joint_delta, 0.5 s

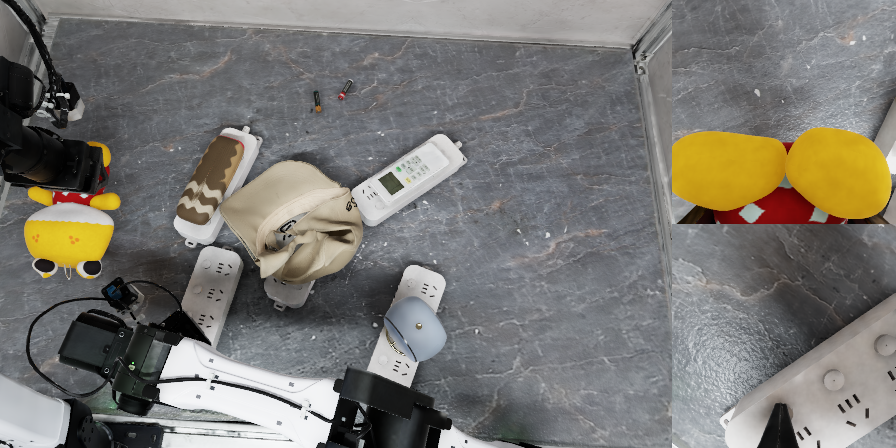R joints 77 137 117 -56 13 31, 150 199 48, 27 20 -94, 69 -72 4, 0. L joints 10 102 83 -59 2 12, 376 363 117, 21 -1 -98, -4 -100 0, 71. Camera 60 -44 841, 34 2 -94, 6 -100 0

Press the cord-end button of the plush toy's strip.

R500498477518500500500 L500500500500500500489
